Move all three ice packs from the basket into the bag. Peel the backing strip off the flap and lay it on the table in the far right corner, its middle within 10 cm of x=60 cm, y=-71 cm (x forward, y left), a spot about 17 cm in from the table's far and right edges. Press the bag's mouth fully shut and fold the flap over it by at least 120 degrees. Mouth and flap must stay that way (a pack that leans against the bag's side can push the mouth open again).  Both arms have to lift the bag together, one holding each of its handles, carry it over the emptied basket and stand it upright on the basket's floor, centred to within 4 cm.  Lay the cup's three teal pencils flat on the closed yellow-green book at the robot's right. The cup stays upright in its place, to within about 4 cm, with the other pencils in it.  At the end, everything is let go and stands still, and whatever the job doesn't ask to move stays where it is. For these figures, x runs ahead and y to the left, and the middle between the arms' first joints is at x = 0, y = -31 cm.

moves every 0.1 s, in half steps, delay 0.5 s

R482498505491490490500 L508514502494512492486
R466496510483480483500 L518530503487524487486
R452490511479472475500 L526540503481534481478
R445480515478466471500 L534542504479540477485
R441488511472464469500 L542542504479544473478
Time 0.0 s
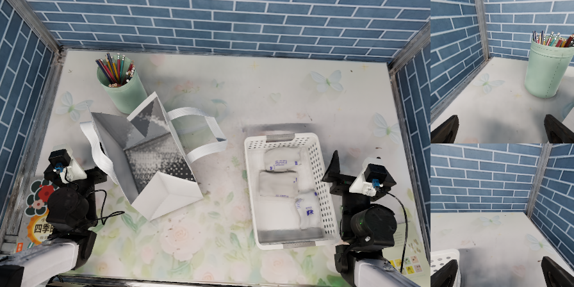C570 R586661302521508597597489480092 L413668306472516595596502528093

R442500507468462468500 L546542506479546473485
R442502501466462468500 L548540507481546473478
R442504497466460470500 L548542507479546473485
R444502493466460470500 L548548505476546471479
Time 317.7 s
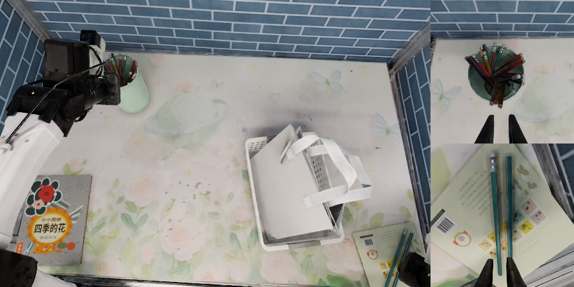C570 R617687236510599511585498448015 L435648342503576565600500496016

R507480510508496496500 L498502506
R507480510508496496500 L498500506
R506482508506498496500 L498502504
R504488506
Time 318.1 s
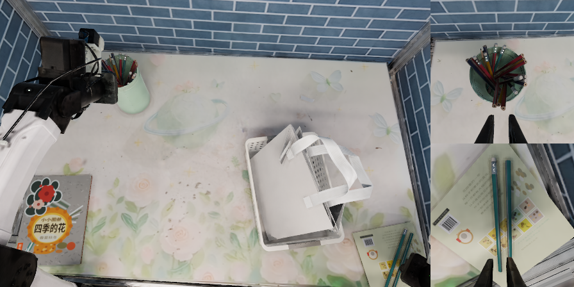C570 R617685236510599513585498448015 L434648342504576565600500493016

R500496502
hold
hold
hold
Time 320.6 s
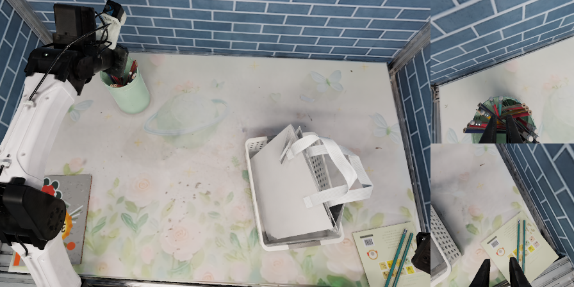C570 R608650254526583549590497457022 L437647365510572569593519467011

R463412548538488496506 L500526508
R463408550540488496506 L501530510
R465414550538488498500 L501530512
R461416550538486500500 L501524510
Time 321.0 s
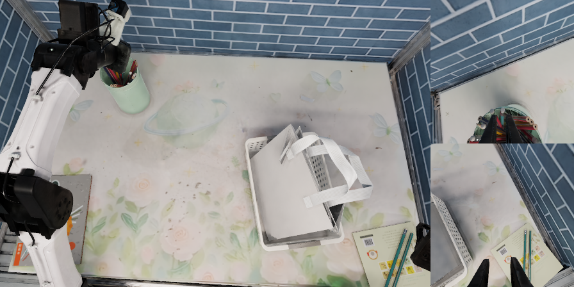C570 R603641258526576559592499461024 L438649368510571570591521465011

R459416550538484500500 L502522508
R457418548538484500500 L502518506
R453416549538482502505 L502516504
R449416549538480504505 L502518504
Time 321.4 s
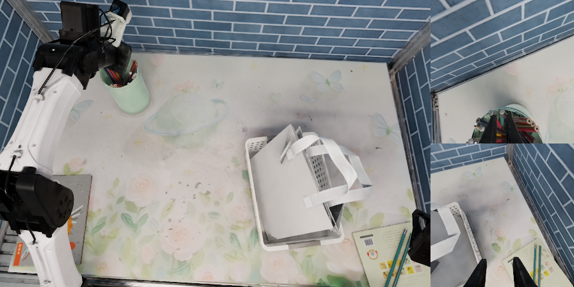C570 R596630264521566572595502470029 L438651369510572569591521464011

R452418547536482504500 L502518504
R446420547536480504500 L502514502
R438424547536478506500 L502508502
R440428547532478506500
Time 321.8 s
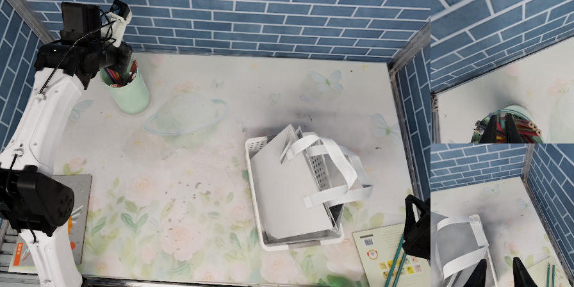C570 R587621269511556582598506482030 L438651370510572569591521464011

R439434549530480506506
R437438551530480506506
R431442552530478506500
R431446550528480508500
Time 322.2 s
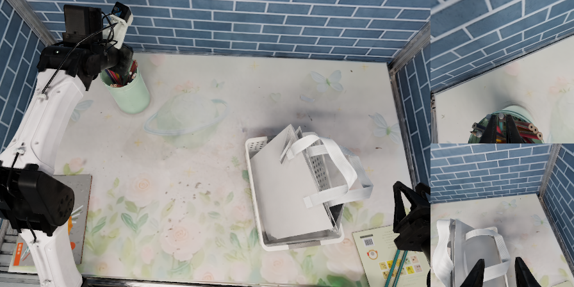C570 R577612274499544590600509497034 L438654370511572569591521464011

R429454550526482509500
R423464550524482509500
R446472543520490507500
R446480541518490507506
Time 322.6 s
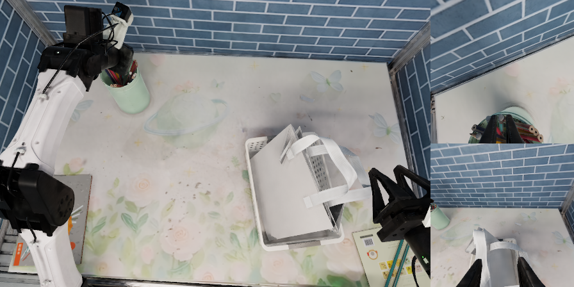C570 R564606278482535592598511516039 L438654370511571569591521464011

R440482539518490507506
R422484538520484507500
R440482533518490507500
R440484533518492507500
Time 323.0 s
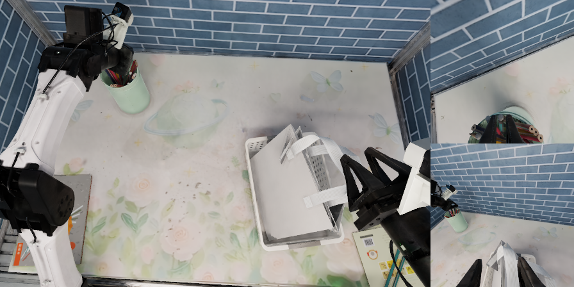C570 R551602283466526590594511532039 L438654370511571569591521464011

R434486534518492507500
R418492532518488505500
R438496531516492505500
R439496529516494505500
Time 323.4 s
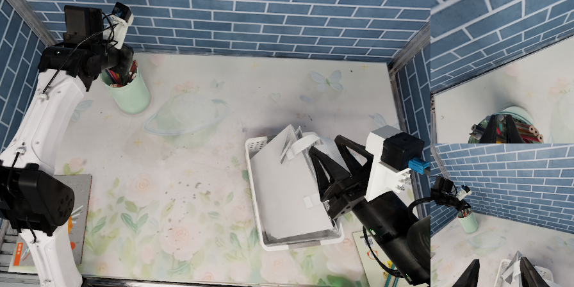C570 R540602287456522587590510543045 L438654370511571569591521464011

R433496526518494505500
R417496524520490505500
R435500523516494505500
R437502525518498505500
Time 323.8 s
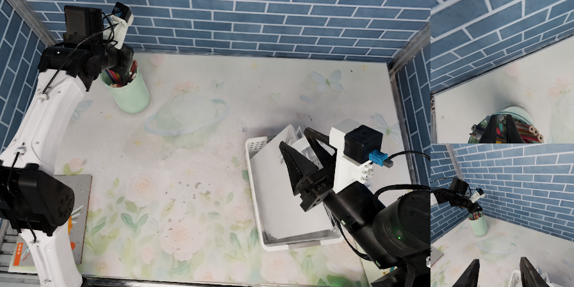C570 R528603289448518583585509552045 L438654370511571569591521464011

R433500522520498507500
R421502520520496507500
R437504519518498507500
R447500519516500507500
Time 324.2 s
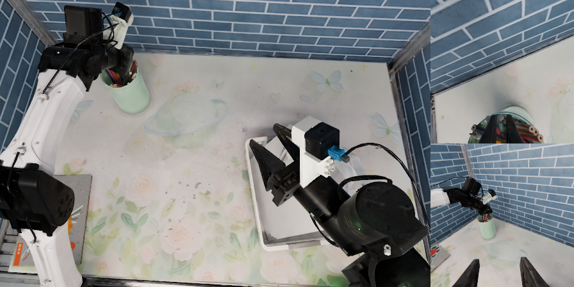C570 R516605291441515579581507559045 L438654370511571569591521464011

R457496516517502509500
R457494514517502509500
R461498514514502507500
R469498512512502507500
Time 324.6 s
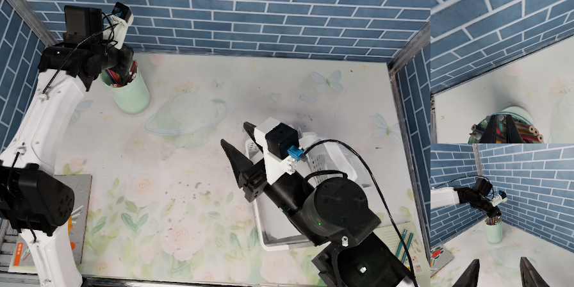C570 R504607292436511576577504564045 L438654370511571569591521464011

R475498511510504505500
R479498511510504505500
R479498511510504505500
R479498511508504506500
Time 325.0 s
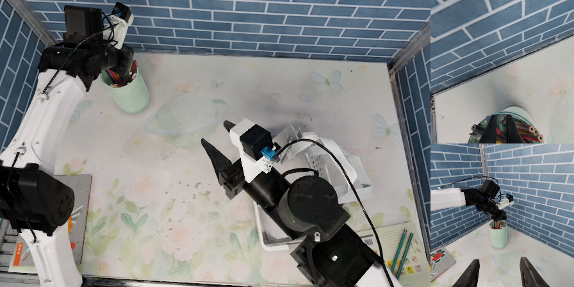C570 R497608293434507574575502566045 L438654370511571569591521464011

R478500509508504506500
R484498509508504506500
R491494511508504508500
R495492510506504508500
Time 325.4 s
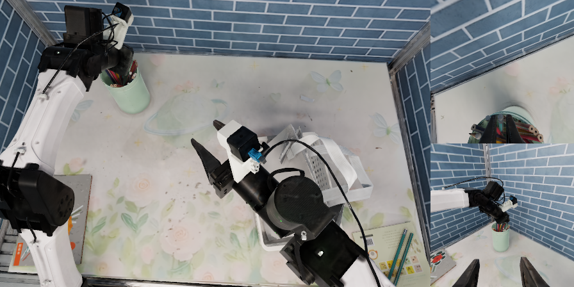C570 R493609293433505574574501568045 L438654370511572569591521464011

R497494510506506506500
R496498508504504504500
R496500508504504504500
R496500508504504504500
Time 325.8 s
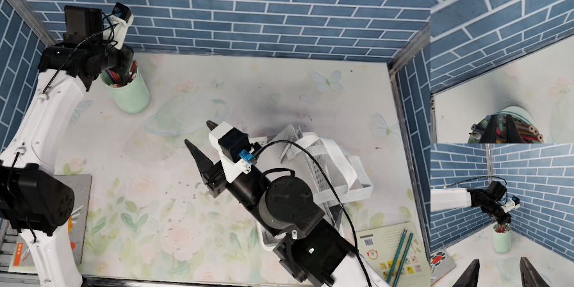C570 R490610293432504573573500568045 L438654370511572569591521464011

R496500504
hold
hold
hold
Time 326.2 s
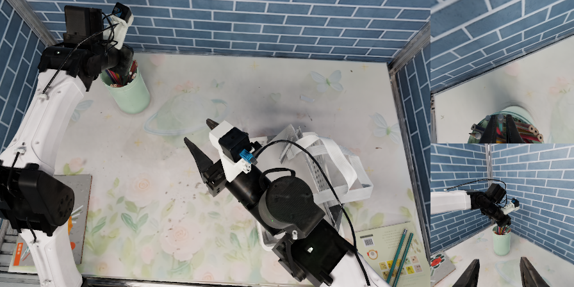C570 R490609294432502574574500568045 L438654370511572569591521464011

hold
R500504500
hold
hold
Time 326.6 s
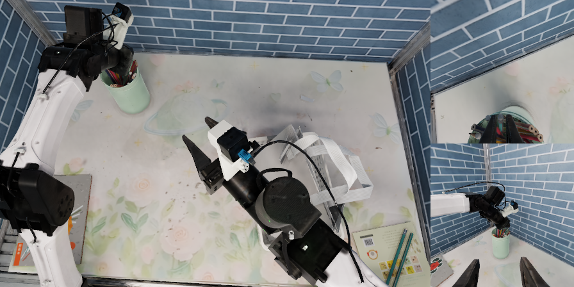C570 R490609294433499575575500567045 L438654370511572569591521464011

hold
L500504504
L498510506
L498510508
L499516510
L499520512
L497522514
L497526516
L497530518
L497526518
L497520516
L497516514
L497514514
L497514514
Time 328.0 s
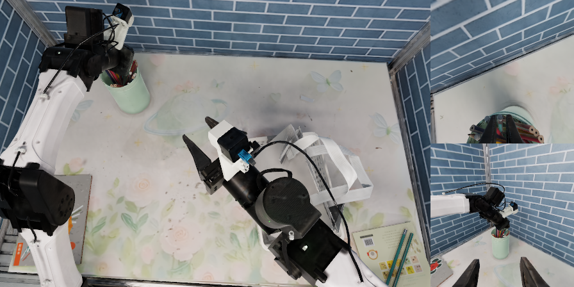C570 R490609295434499575575499566045 L438655370511572568591521464011

L497514512
L497514510
L496506508
L496500504
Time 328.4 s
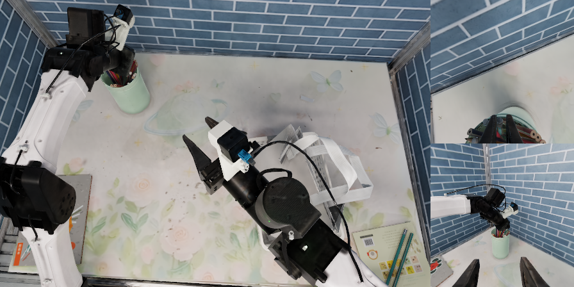C570 R490609295434500575575499566045 L438656371511572568591521464011

hold
hold
hold
hold
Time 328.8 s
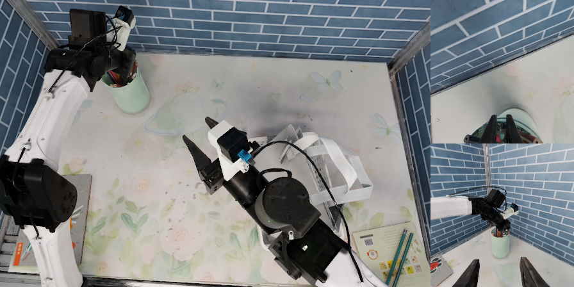C570 R490609295434500575575499566045 L438658372511572569591521464011

L502498500500498500490
L502500500500498500490
hold
hold
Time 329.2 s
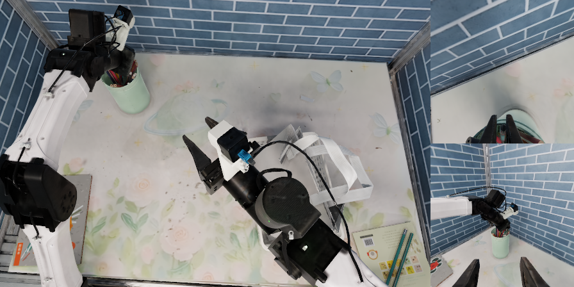C570 R490609295434500575575499566045 L438658372511572569591521464011

hold
hold
hold
hold
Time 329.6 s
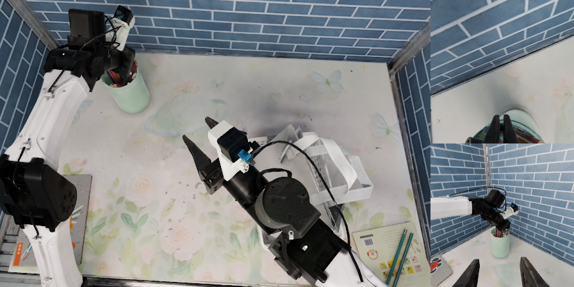C570 R490609295434500575575499566045 L438658372511572569591521464005

hold
L510478501502500498496
L520458503504502498496
L522428501510502493496
L526410495514504491496
L521420489512504491496
L515402481517504489496
L511374475525506485496
L511364473529506484496
R498502504 L506350468535506484496
R497504510504500500500 L502352464537508482496
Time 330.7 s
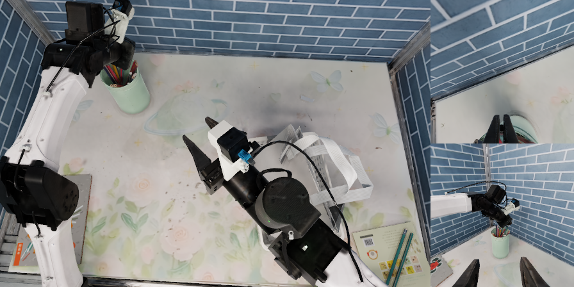C570 R490609295434500575575499566045 L439652374512568572591521465005

R495504512 L498372464533508484496
R493502512508500502500 L494370466533506484496
R493496510510500503500 L490368466531506484496
R492492508512500503500 L492378466527506487496
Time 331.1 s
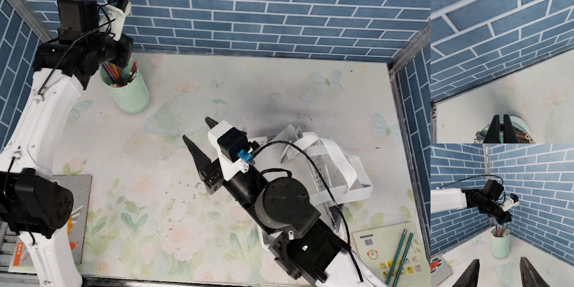C570 R490609295434500575575499566045 L441643372516563576592519465005

R493490510512500503500 L496370466525506489496
R493488510512500503500 L498368466522506491496
R495488510510500503500 L502378468518506491496
R495488510510500503500 L515384449516510491496
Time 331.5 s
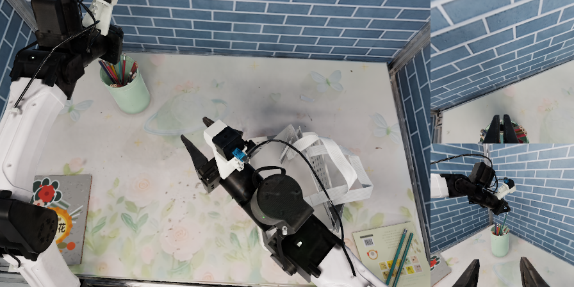C570 R488612296434501575575498566045 L441630367521553582592518465005

R495488510512500505500 L528402428509514489496
R493488510512500505500 L537414414505518490496
R493490510512500503500 L549422405505522490496
R495490510512500503500 L557436401503524488496
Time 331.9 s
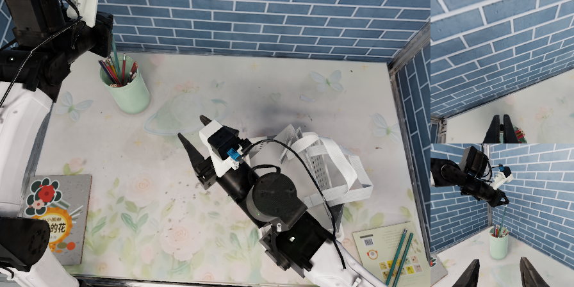C570 R487613297434499575575495566045 L441617365525544586592517465005

R495490510512498503500 L563448399501526488496
R496488508510498503500 L561452401501526488496
R498488504506498504500 L559450401503526488496
R500486500506498504500 L557450399503526488496
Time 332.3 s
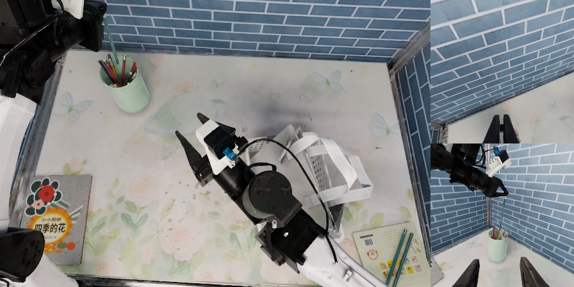C570 R486614299434496575575493566045 L443606359529539587591515462005

R500484500504498504500 L557448399503526488496
R500486500504498504500 L557446399503526488496
R500486500504500504500 L557450399503526488496
R500488500 L557454397501526488496
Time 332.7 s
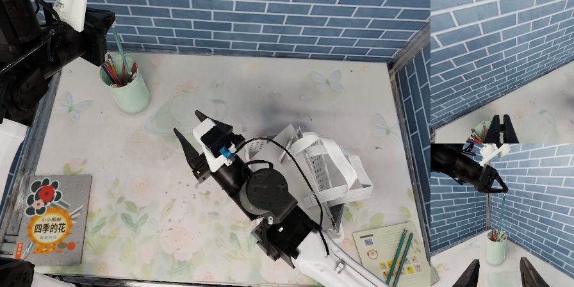C570 R485614300434494575575491566045 L451601347540537584588511453005

R500490500 L555458397501524488496
R500494500 L549458403501524488496
L534468422501518490496
L528470432502516492496
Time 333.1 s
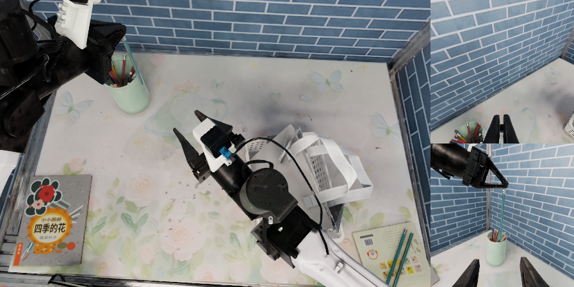C570 R485614300433494574574491566045 L459595335551534579582507444005

L525476441500514494496
L525474441500514494496
L521476443500514494496
L515476445502512494496
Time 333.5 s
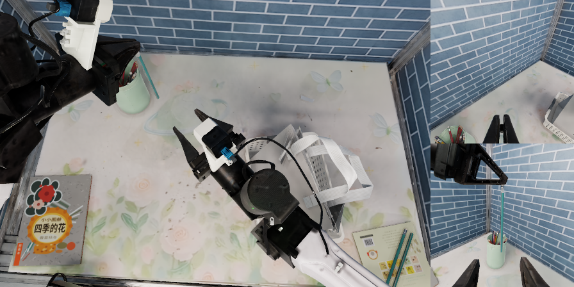C570 R485613300433492574575491566045 L468591323561530573576504435005

L513478449502510494496
L512480453502510496496
L512478457502510496496
L510478457502508496496
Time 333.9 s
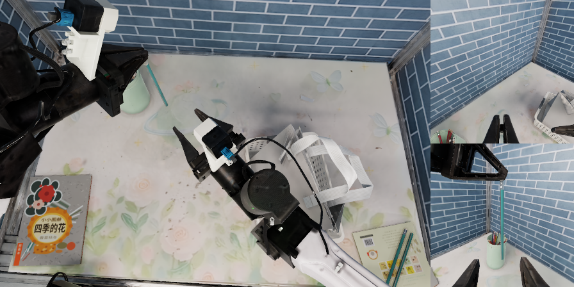C570 R485613300433491574575491566045 L472589317565529570573502431005

L512478457502508496496
L508480460502508496496
L502482466502506496496
L498486470
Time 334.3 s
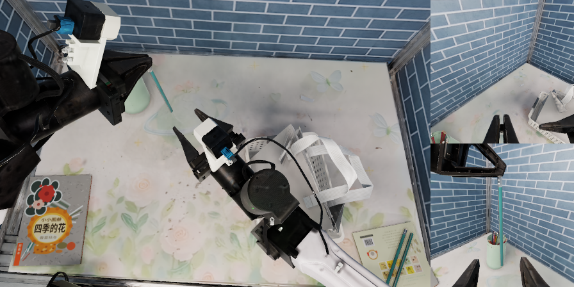C570 R485613300433491574575491566045 L474588314568528568571501429005

L499486472
L499484472
L499480472504506498496
L499482474
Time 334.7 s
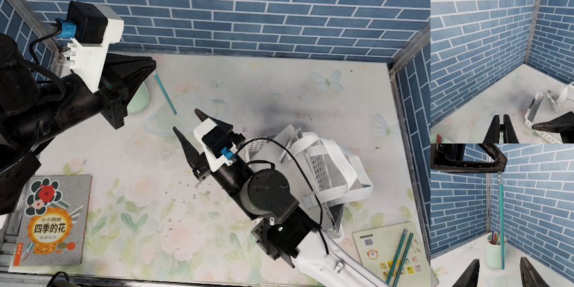C570 R485613300433492574575491566045 L475587312569527567569500428005

L499490484
L500500494
L502508502
L500508504
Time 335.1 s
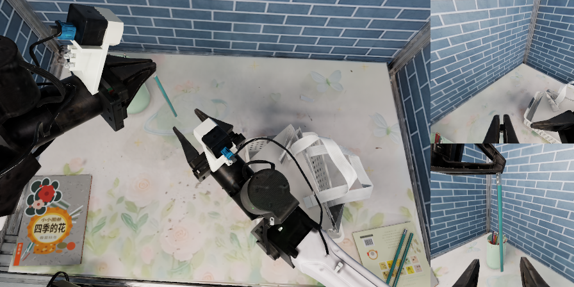C570 R485613300433492574575491566045 L475587311570527566569500428005

L500506504
L500506506
L502504504
L502504506
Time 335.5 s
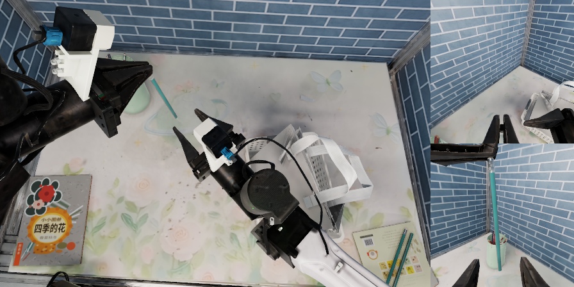C570 R485613300433492574575491566045 L475584308572525565567500426005

L500504506
L500504506
L500502504
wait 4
R477500515502498498500
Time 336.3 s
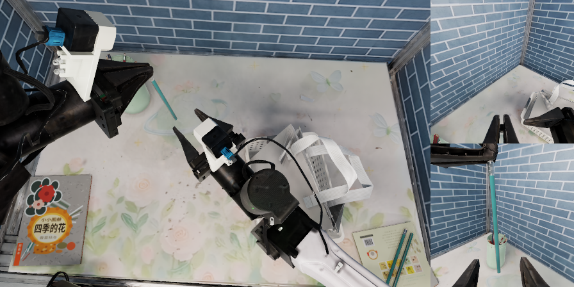C570 R485613300433492574575491566045 L475585308572525565567500426005

R454500533
R444500543504500496493
R450504543502500496493
R464502532502500496485
R473496527502500498489
R485498515500500498495
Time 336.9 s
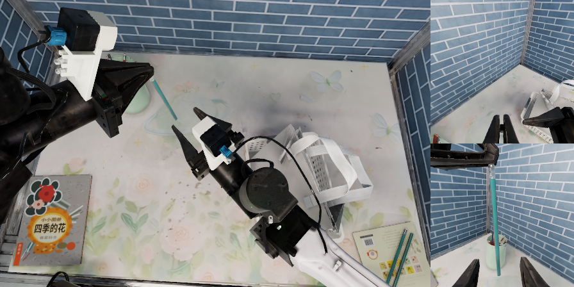C570 R483612302433491574575491566045 L475585308572526565567499426005

R492504506
R498506502
R500506500
R500506500500500498472
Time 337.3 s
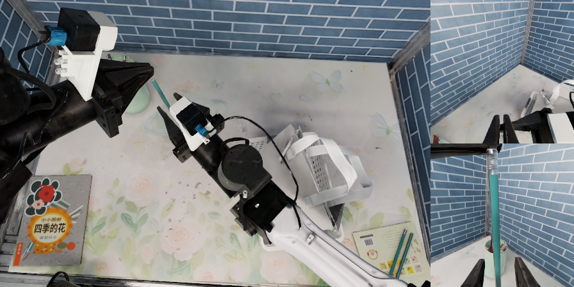C570 R475612309433491574575489566031 L475585308572526565567500426005

R500504500500500500472
R500504500500500500490
R500504502500502500495
R500504502500502500495
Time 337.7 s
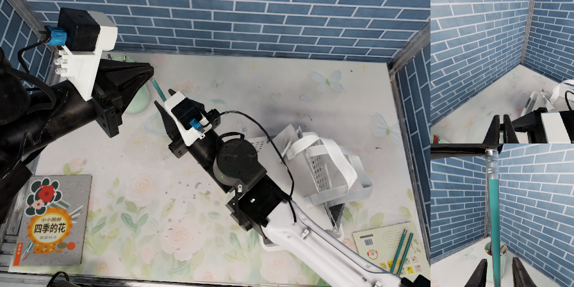C570 R474612311433491574575488566028 L475585308572526565567500426005

R502504502500502500495
R502504502
R502504502
R502504502 L500498500500500500522
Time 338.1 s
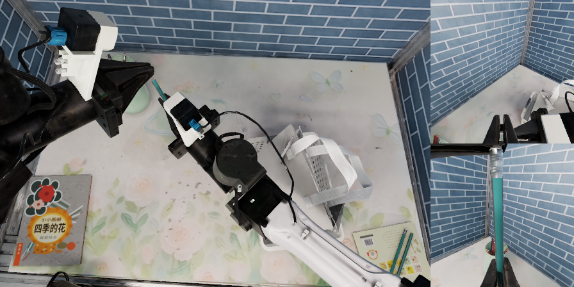C570 R474612310433491574574488566006 L475585308572526565567500426005

R502504502 L500498500500500500522
L500498500500500500516
hold
L500504500
L500504500
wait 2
L479486487498494500500
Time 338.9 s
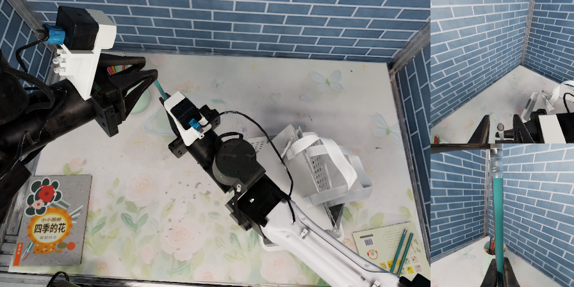C570 R474612311434492575575488565006 L475584308572525565567500426026

L461468474498488500500
L460464472498490500500
R527496487500500498495 L452474470498480500500
R555494475498502496495 L450494473496472502500
R562488467 L455506476494472502500
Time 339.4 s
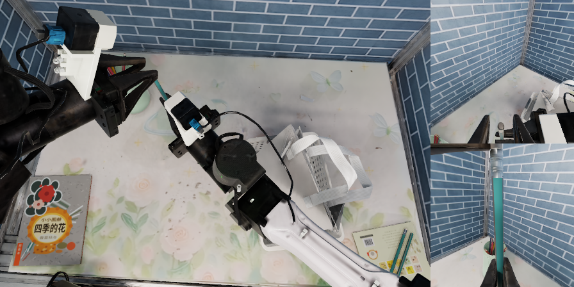C570 R474612311434491575575488565006 L475585308572526565567500426026

R577452480502506500495 L455516482492470500505
R584436496504510498495 L455524488490470501505
R591448507502512494495 L455528490488468501500
R570470504498508492495 L465520490490474499500
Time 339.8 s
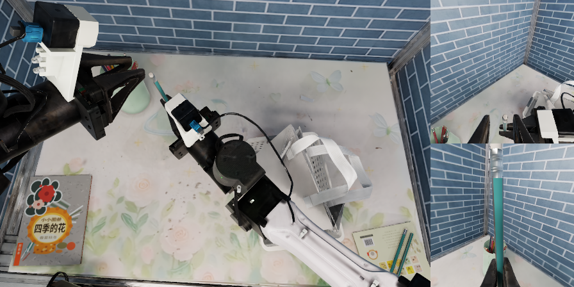C570 R475615310434494575575488565006 L471581305567527569571500430026

R566482504493508490495 L465518488492474498500
R568486504493508488495 L461518488492472498500
R580480506493510488495 L457522486492470498500
R570476502495510490495 L463516488494474498500
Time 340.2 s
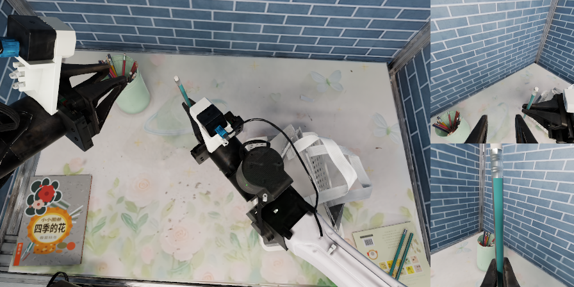C570 R487611309437494578578486561006 L464582303556530577581501441030

R570472496496510492495 L463516488494474498505
R572472496496510492495 L461516488494472498505
R584468500496512492495 L457522486492468498500
R570466498498510494495 L463518488494474498500
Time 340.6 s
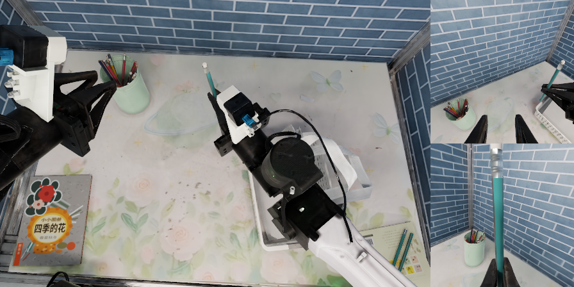C570 R498608312443498582581484556006 L459585302546533582587500451030

R570462494498510494495 L461518488494472498500
R572460492496510494495 L459520486494472498500
R584454494496512494495 L455524484492468498500
R570452490500510496495 L463518486494474498500
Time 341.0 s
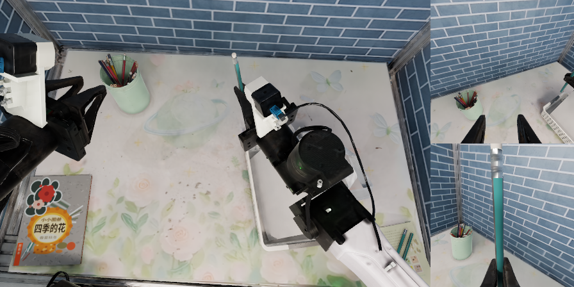C570 R510607315449502586584482550006 L455586301536535587592500462035

R569458484498510496495 L461518486494472498505
R571466482496510494495 L459520486494470498505
R583468484494512494495 L453524484494468500500
R569464484496510496495 L459520486494474500500
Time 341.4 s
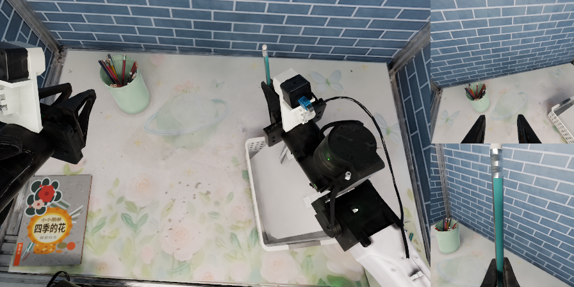C570 R522606317456507590587480544006 L450589300525538589596500473035

R565468477494510496495 L471514488496482498500
R569474472492510496495 L483508491498488498500
R581478470490512495495 L490506493500492496500
R567476472494510496495 L492504492500494496500
